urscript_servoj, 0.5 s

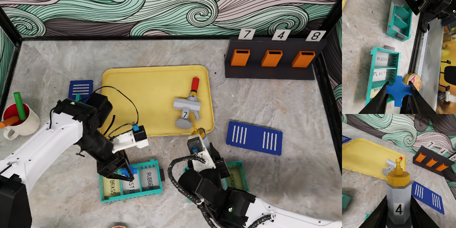R joints 62 78 34 -1 51 16, 260 -92 135, 90 3 -43, 19 -92 33, 40. L joints -20 97 67 -72 41 49, 198 112 127, -37 -57 -74, -78 -24 58, 41. Camera 3 2 901, 43 -1 -90, 0 -100 0
servoj([1.0809, 1.3562, 0.5848, -0.0107, 0.8853, 0.2853]) # right
rq_move(146) # right
servoj([-0.3447, 1.6869, 1.1746, -1.2642, 0.7223, 0.8503]) # left
rq_move(143) # left

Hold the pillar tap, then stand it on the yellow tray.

rq_move(255) # right
servoj([-0.3712, 1.6650, 1.1070, -1.2133, 0.6680, 0.8053]) # left
rq_move(255) # left
